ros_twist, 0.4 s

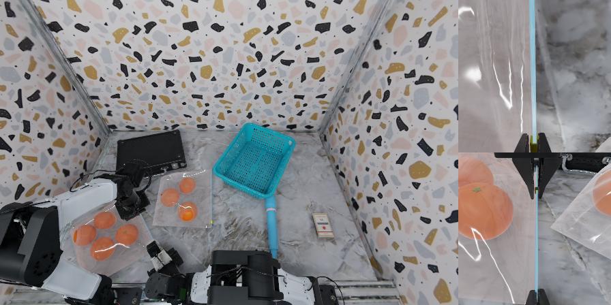R 146 175 27, 76 57 -32, 60 -80 1, 1. L 278 271 31, 10 7 -99, 59 -81 0, 5. Camera -57 -55 792, 64 -2 -77, -1 -100 2

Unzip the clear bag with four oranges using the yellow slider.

right_twist: {linear: {x: 0.000, y: 0.000, z: 0.000}, angular: {x: 0.00, y: 0.00, z: 0.00}}
right_gripper: {position: 0.000}
left_twist: {linear: {x: 0.021, y: 0.015, z: 0.000}, angular: {x: 0.05, y: -0.07, z: 0.00}}
left_gripper: {position: 0.000}
